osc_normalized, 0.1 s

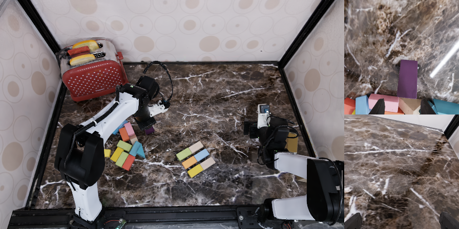R 376 -343 63, 86 -12 -49, -3 -98 19, 93. L 361 137 75, 9 -4 -100, -87 -50 -6, 42. Camera -13 44 836, 48 -2 -88, -2 -100 1

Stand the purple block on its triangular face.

[0.000, 0.000, 0.000, 0.000, 0.000, 0.000, -1.00, -0.001, 0.003, -0.009, 0.003, 0.009, -0.001, 0.09]
